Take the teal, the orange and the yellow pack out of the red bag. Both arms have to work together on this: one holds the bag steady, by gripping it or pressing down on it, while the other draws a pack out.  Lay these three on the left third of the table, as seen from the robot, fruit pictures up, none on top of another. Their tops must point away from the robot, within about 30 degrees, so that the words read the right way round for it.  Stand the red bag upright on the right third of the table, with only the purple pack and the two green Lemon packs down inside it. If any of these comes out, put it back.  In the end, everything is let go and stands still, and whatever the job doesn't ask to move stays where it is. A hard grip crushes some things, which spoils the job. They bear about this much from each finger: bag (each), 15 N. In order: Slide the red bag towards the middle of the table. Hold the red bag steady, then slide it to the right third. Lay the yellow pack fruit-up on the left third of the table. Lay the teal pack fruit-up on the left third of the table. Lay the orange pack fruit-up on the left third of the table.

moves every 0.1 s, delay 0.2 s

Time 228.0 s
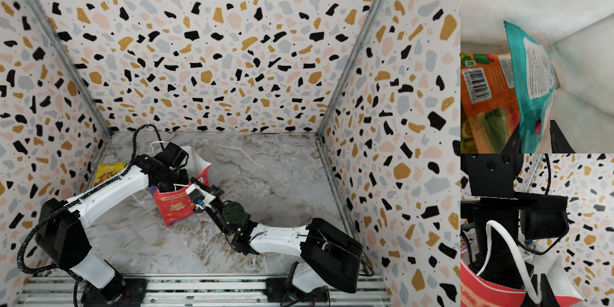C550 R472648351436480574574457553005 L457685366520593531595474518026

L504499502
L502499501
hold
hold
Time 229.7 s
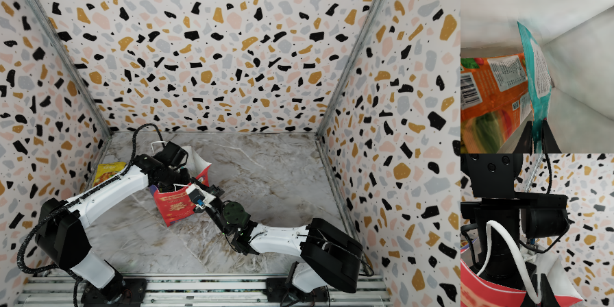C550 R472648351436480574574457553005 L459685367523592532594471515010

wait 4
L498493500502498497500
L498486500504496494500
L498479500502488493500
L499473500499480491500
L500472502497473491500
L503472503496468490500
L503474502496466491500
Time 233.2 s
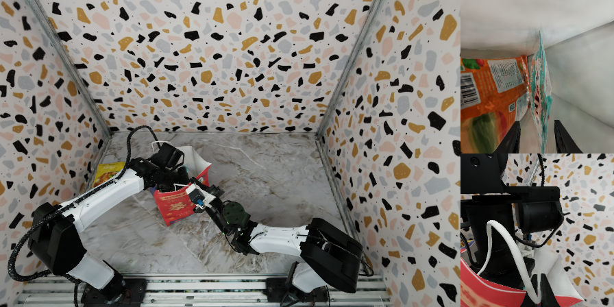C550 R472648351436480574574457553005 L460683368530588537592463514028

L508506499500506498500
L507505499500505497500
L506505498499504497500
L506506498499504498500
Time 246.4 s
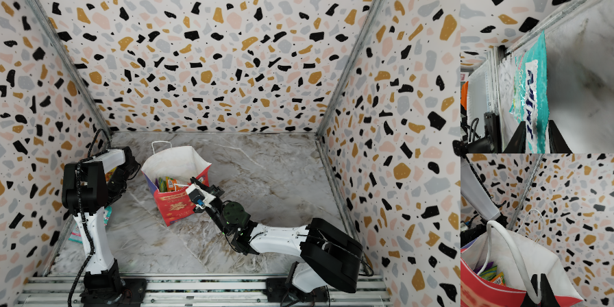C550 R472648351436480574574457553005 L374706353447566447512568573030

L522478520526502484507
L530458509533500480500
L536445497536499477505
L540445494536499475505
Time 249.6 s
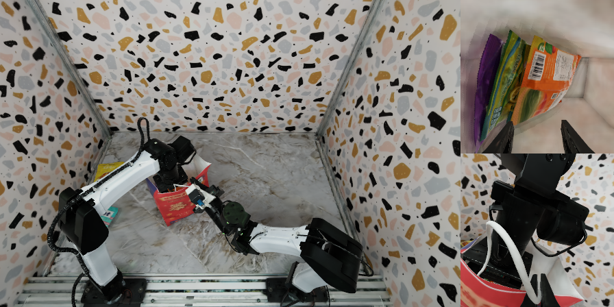C550 R471648351435480573573457553005 L446685360487598513587505549048

L506495503502508496500
L505493503503504496500
L505493502502502496500
L504494502502501496500
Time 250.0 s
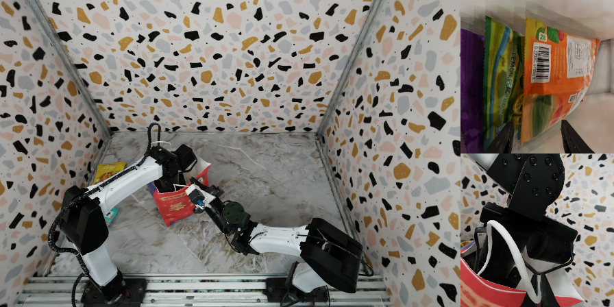C550 R471648351435480573573457553005 L446689359485598511592510537048

L504495501501501496500
L503496500501500497500
L502498498
L501500497
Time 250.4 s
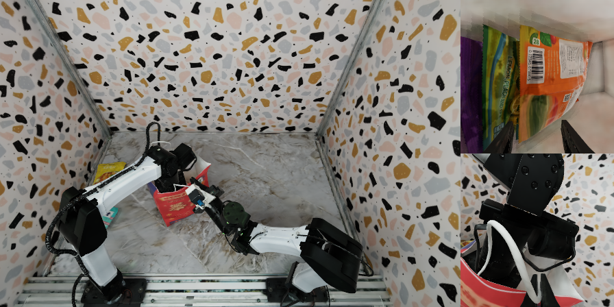C550 R471648351435480573573457553005 L447687360487598515593507536048

L500501497
L500501497
L499501497
L499501497
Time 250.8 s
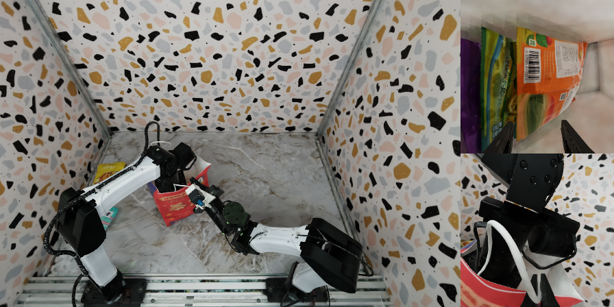C550 R471648351435480573573457553005 L447687360489598515593505536048

L499501497
L498502498
L498501498
L498501498
L499501498
L499501498
L498501499
L498501499
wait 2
L497505497
L495511495
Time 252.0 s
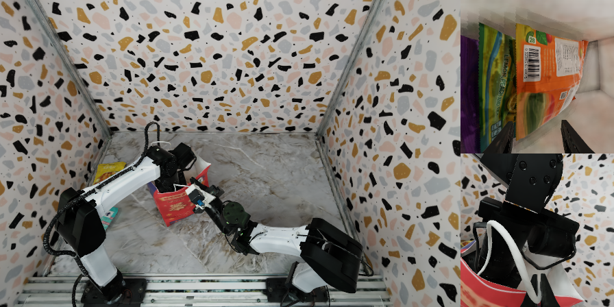C550 R471648351435480573573457553005 L447688360489598514593505536048

L496514496
L499513499
L506505506503504494500
L513499511506508489500
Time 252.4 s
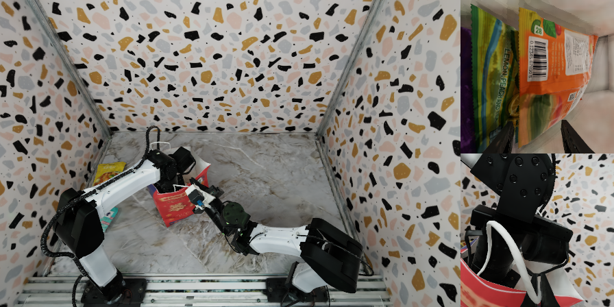C550 R471648350435480573573457553005 L446692357488599512593507536048

L522491517511509483496
L527486522514508480500
L531482523516509479491
L535480524516510478493
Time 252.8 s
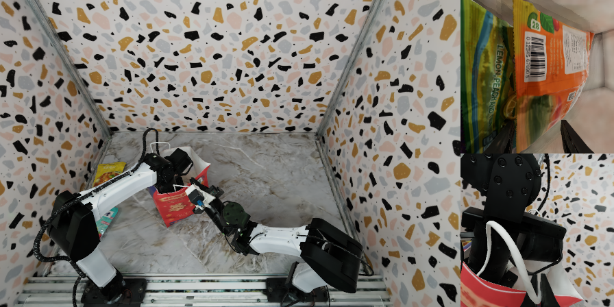C550 R471648350435480573573457553005 L447691359497598517594497534045

L536476524516514479487
L535474526516517481490
L530478524513514485495
R498500498 L526482522511511489500
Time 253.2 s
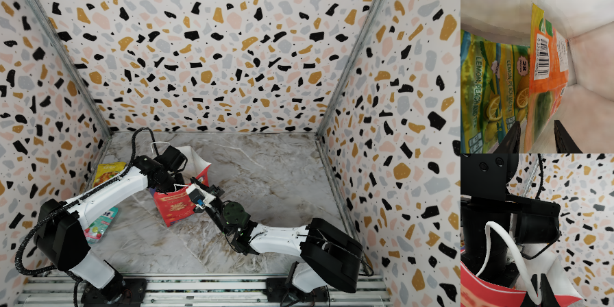C550 R472648351436480574574458552005 L453687361514596526595479525030

R497500497 L520486520510507491500
R497500497 L518486521510505492500
R497500497 L517486521510504492500
R497500497 L517487521509504493500
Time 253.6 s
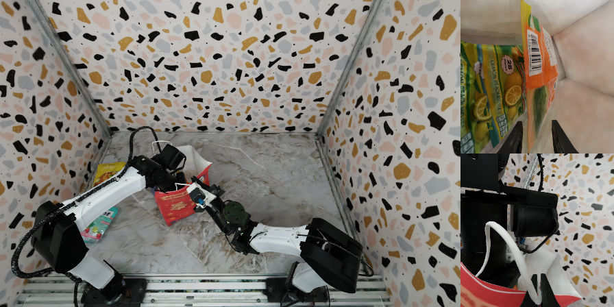C550 R472648352437480575575458551005 L455686361519595526595475519030

R497500497 L517487521509503493500
R497500497 L516487521509503493500
R497500497 L515487520509502493500
R497500497 L513489519508502494500
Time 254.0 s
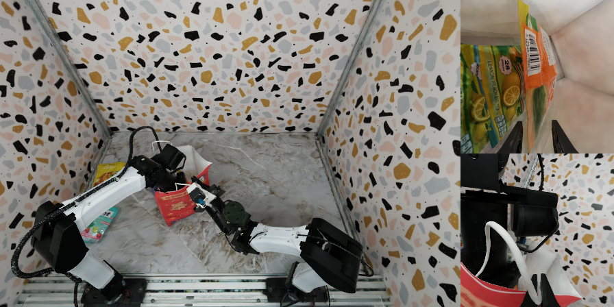C550 R472648352437480575575458551005 L456685362521594526595474517030

R497500497 L509493515506501496500
R497500497 L506496511504500498500
R497500498 L503500506
R498500498 L501503503
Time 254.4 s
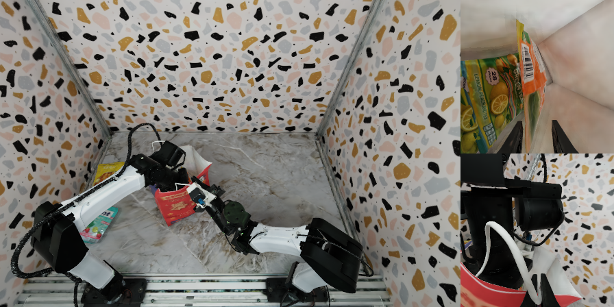C550 R472648352437480575575458551005 L459682366527591532594468513030

R498500499 L500504500
R498501499 L499504499
L499503498
L499503498
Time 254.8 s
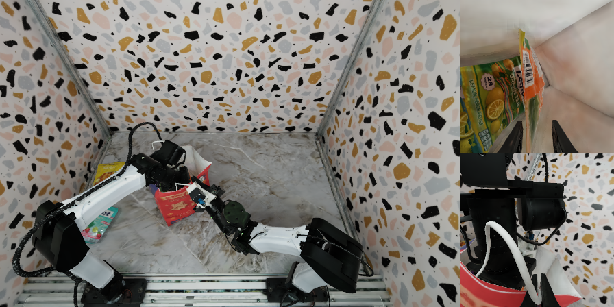C550 R472648351437480575574458552005 L460682367527590533594467513030

L499502498
L499502498
L499502498
L499502498
L499502498
L499502498
L499502499
L499502499
L499502499
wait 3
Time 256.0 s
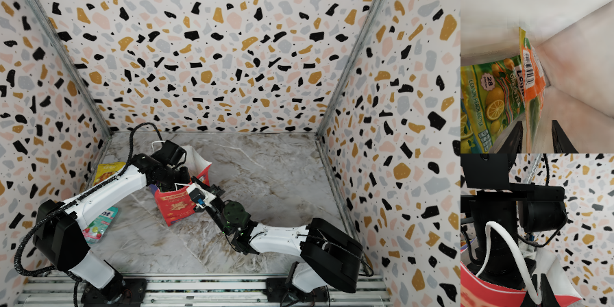C550 R472648351436480574574457552005 L460683367527591532594468513030

L499504499
L498507499
L498509499
L499508500501500499495
L500506502502500498495
L500506502503500498500
L501503502503500498500
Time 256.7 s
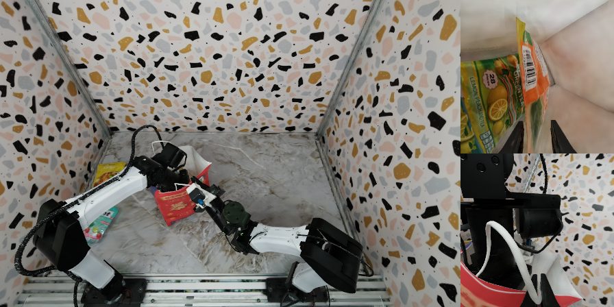C550 R472648351436480574574457552005 L459687366525592530594469514026

L502498504503500498500
L503493505504500497500
L503493505504500497488
L502493504503500498488
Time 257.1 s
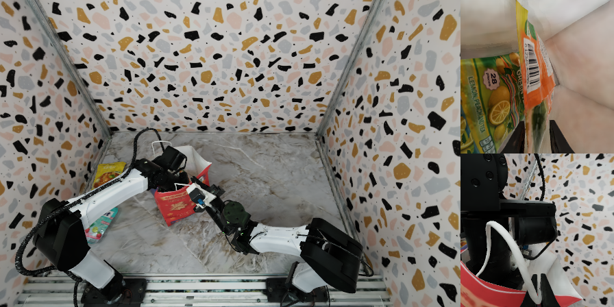C550 R472648351436480574574457552005 L458689365525592530594470514026

L502494504503500498493
L501494503503500498500
L501495502
L500496501
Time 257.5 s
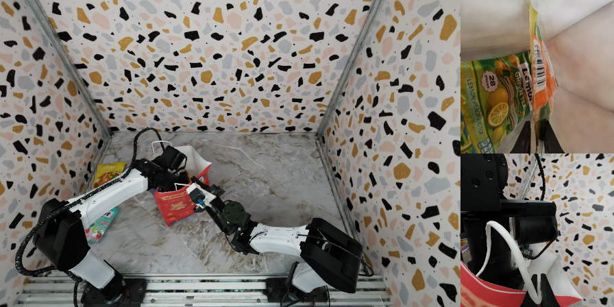C550 R472648351436480574574457552005 L459688366526591532594468514014

L500496500501501499495
L500497500500501500494
hold
hold
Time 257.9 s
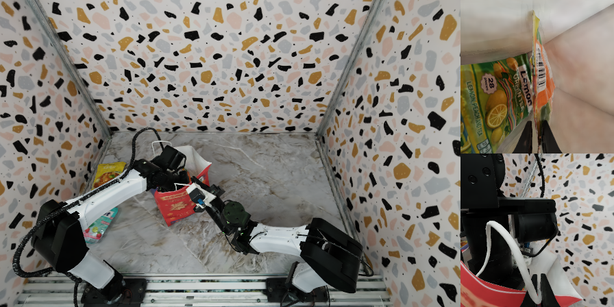C550 R472648351436480574574457552005 L459688366527591533593467514010

hold
hold
hold
hold
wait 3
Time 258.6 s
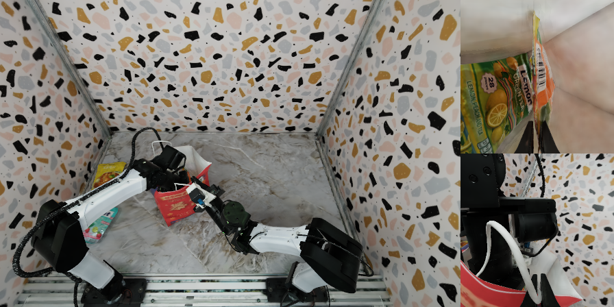C550 R472648351436480574574457552005 L459687366527591532594468513008

hold
hold
L499494501502501501500
L496487501503502502500
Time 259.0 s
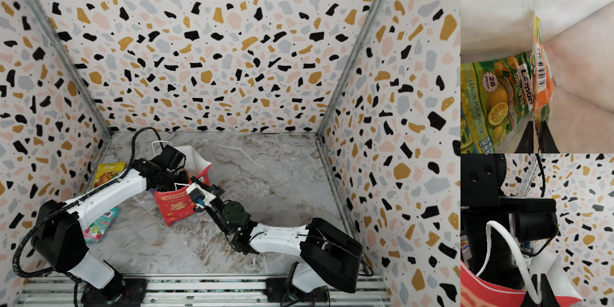C550 R472648351436480574574457552005 L459687366527591532594468513008

L495481499499495502500
L494476497496487503500
L496477499493477500500
L497486499490470497500
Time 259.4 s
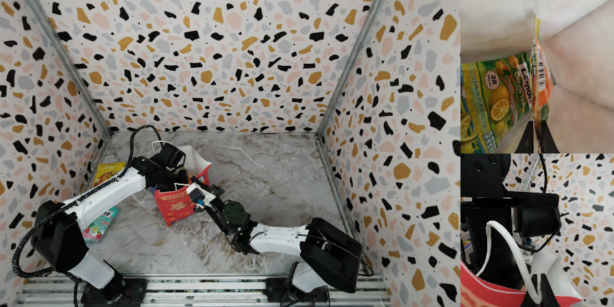C550 R472648351436480574574457552005 L458680366525591533593468517008

L498497496487467494500
L496501497487465492500
L496499497487465490500
L497495500489464488500
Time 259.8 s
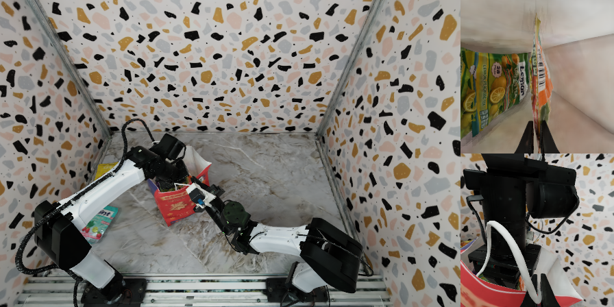C550 R472648351436480574574457552005 L458676366523592530582465546008

L499490501489464489500
L500487501489464491500
L496478498491469496500
L491472493493474501500
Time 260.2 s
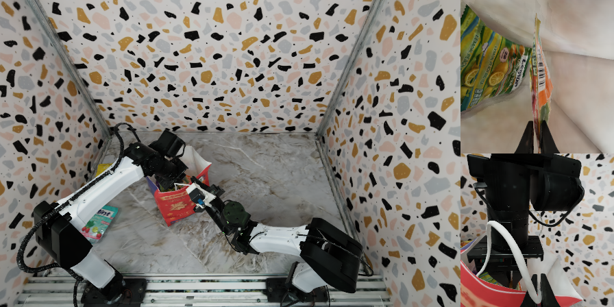C550 R472648351436480574574457552005 L459670366523592531559462571008

L478466484500485500500
L469462477508494497500
L460458471515502493500
L457448471521507489500
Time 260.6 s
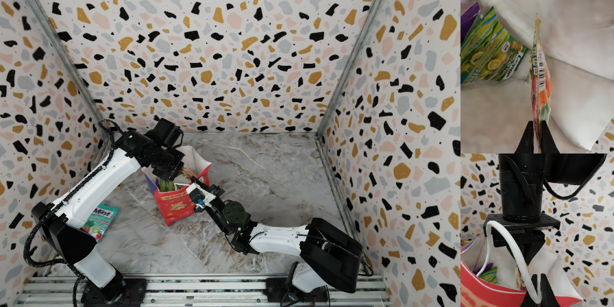C550 R472648351436480574574457552005 L456659364523591534548459578008

L461443475524510486500
L469443479525513485500
L475445480522514486500
L479445479519514487500
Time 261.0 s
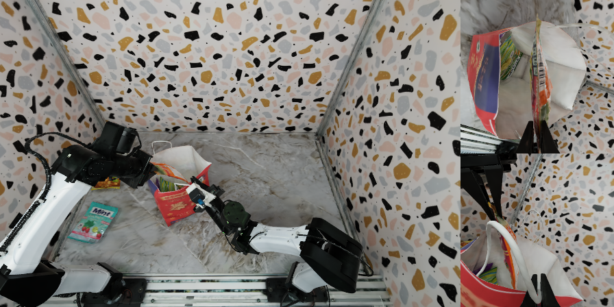C550 R472648351436480574574457552005 L437638353537575555541434562008

L474453472515507489500
L466460464511500491500
L459476463506494496500
L456488467502491500500
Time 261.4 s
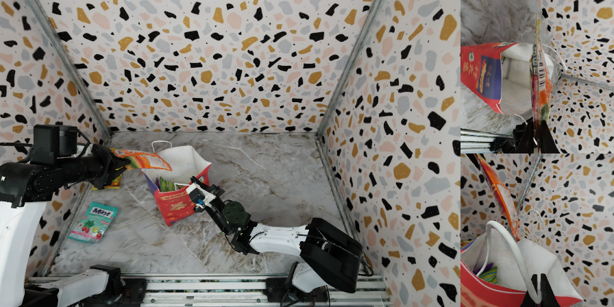C550 R472648351436480574574457552005 L422623346541562568532421553008

L456510490495492506500
L456527508489493510500
L455537524486494513500
L447543536484492517500
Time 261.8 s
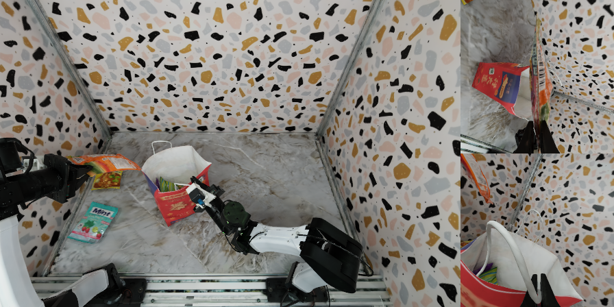C550 R472648351436480574574457552005 L406624340526566571527425560008

L439545539484488521500
L434545540485486523500
L451528529492490519500
L469514519498494513500
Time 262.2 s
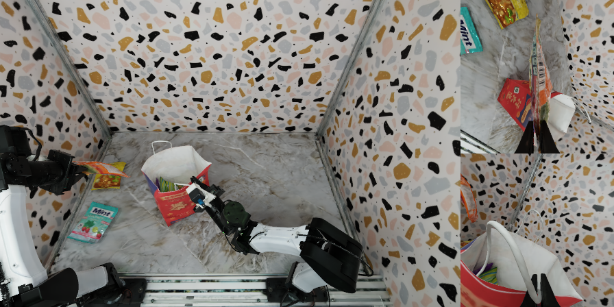C550 R472648351436480574574457552005 L390638351508582556531444577008

L484503510501497508500
L491500507502498505500
L493501506502499503500
L494501506502499503500
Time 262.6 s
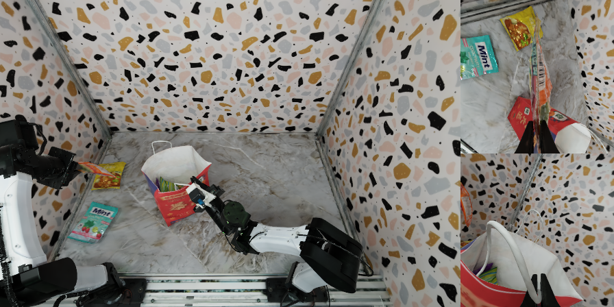C550 R472648351436480574574457552005 L385640353501584555532448579008

L496501505
L497501503
L499500502
hold
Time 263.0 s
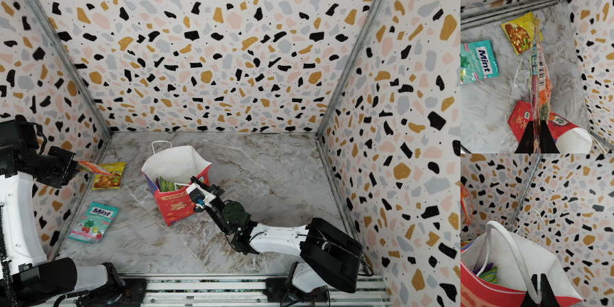C550 R472648351436480574574457552005 L384640355498583556532447579008

hold
hold
hold
hold
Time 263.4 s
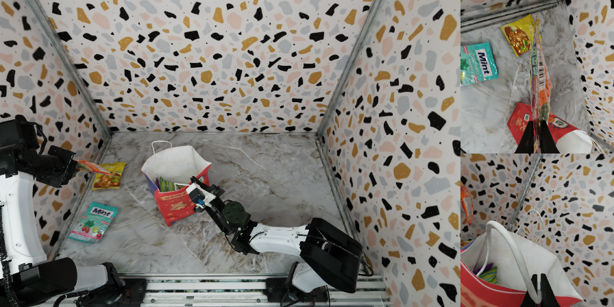C550 R472648351436480574574457552005 L384640355498583556534448578008

R501494513500502500500 L505510511494517506500
R502488525500503500500 L509521523487534513500
R518487536500506500500 L512531534481548519500
R536489543500510501500 L513536537478554522500
R551490543501513501500 L512534533479557524500
R559489541501514502500 L512530528481558525500
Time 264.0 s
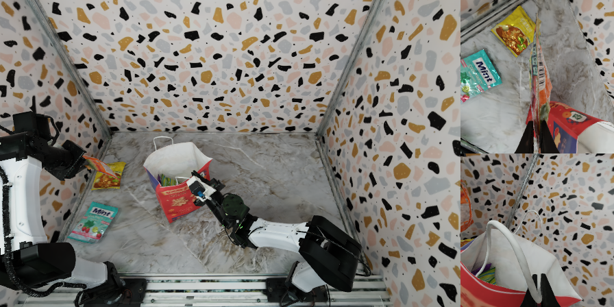C550 R475647360439482577576457550005 L386648366505590544566465566008

R563489536502514502500 L511526526485559526500
R564489532502513502500 L510525525488560525500
R564489528503513502500 L509521526494561524500
R564489525503512502500 L508518528498563522500
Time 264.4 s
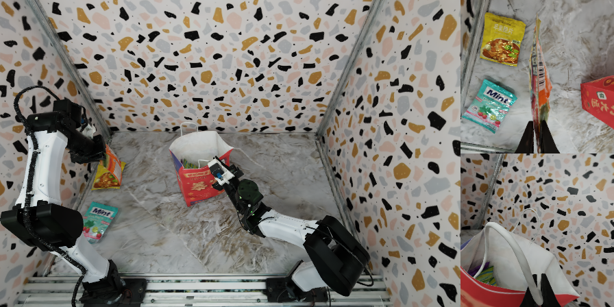C550 R497647376455483588583457535006 L391657379502596528599494512008

R566489522504512502500 L509515531503564521500
R567489519504512502508 L510513536506566519500
R567489516504512502500 L511513539509564519500
R567488514504512502500 L512515541510563519500
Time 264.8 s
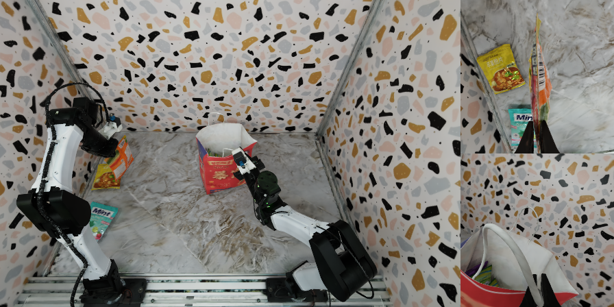C550 R516648384467484593587457524006 L394661387500596529591512460008

R567488511504512502500 L514517542514559518500
R567488509504512501500 L517522542516556517500
R567488505504512501500 L518526541521551516500
R568487503505512501500 L518520543527547515500
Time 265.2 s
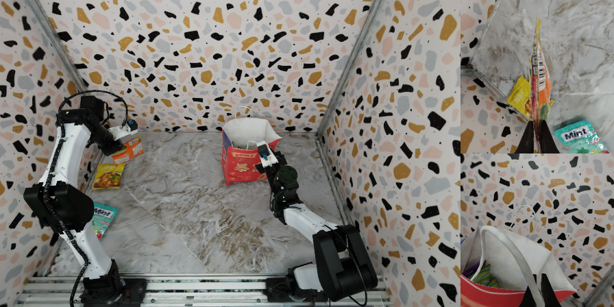C550 R539648390482484597590458510006 L396667398501592539551533421008

R568487501505512501500 L519510545534544514500
R568487501505512500500 L519498550540542513500
R555490496505510500500 L518496550543538510500
R542492492505507499500 L516499548544534508500
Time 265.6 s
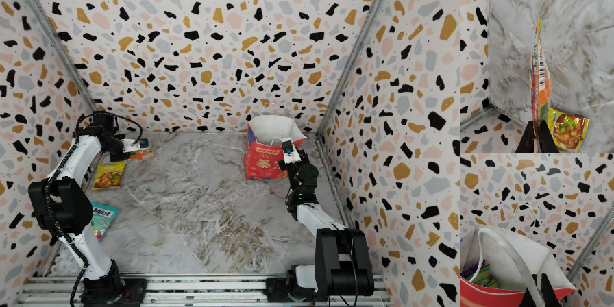C550 R564648392499484599591459495006 L400682408511582556505556417008

R525496485505504499500 L514509541544525503500
R514500478505502499500 L510514536544517499500
R506499481505501499500 L509517532542511495500
R505497487504502499500 L508518531539508493500
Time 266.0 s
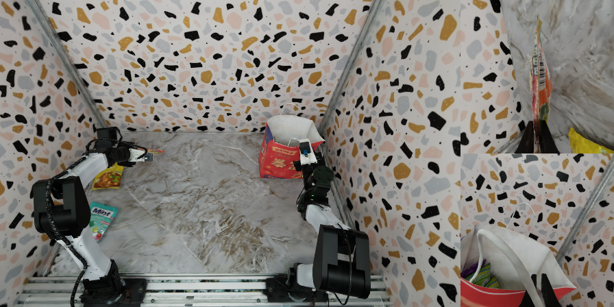C550 R573649389503483598591459490006 L403692414521564574488576437008

R505495492503502500522 L507515526532506494500
R505494493502502500522 L506510519526504494500
R503496483502501500513 L505511513521503494500
R499496473 L504517508516503494500
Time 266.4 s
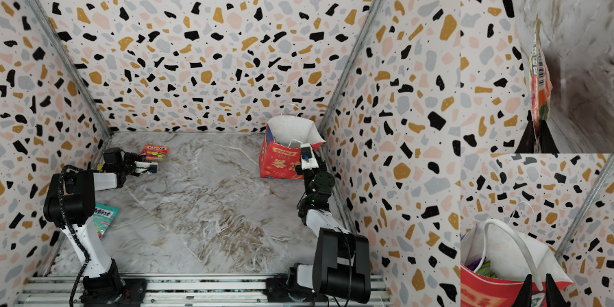C550 R574650387505483598590459488028 L404704420526539588489592462008

R497495464503499499500 L504513505511503495500
R495493463504499499500 L504508502506503496500
R494489461503498499500 L504506499502503496524
R493487459502497500500 L504505499501503496524
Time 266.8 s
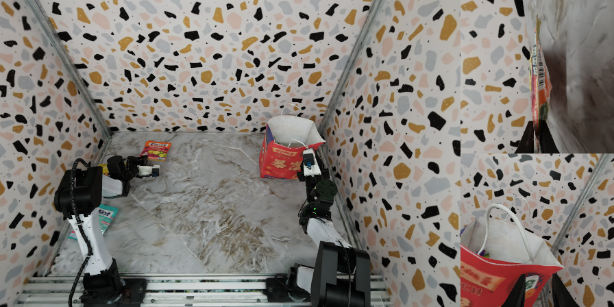C550 R575650377508481598590459485028 L404707422527528592489596474013

R494489471501497500500 L500507488499502496513
R493497485499496501500 L497509478497502496500
R494509499496496502500 L493507470497502496508
R495511502496496502500 L492494470499501496508
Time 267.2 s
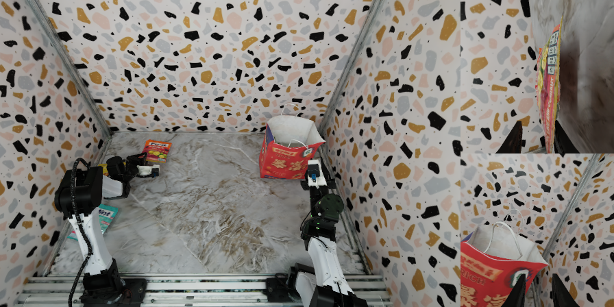C550 R574643367508475597589458482028 L404708419528527592490596474031

R496506500498497501500 L493469473501500493505
R495500498501497501500 L495454475500500488500
R496499498501497501500 L496446476497499484500
R497497498 L496450474493498480500
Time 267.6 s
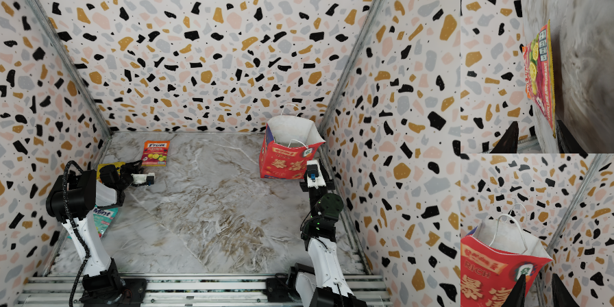C550 R574648368507481598590458486028 L400703410528527592495596474039

R498495498 L500476479490499483500
R499496498 L503500485489500487500
R500497499 L506519491488501490500
L505522493489501493500
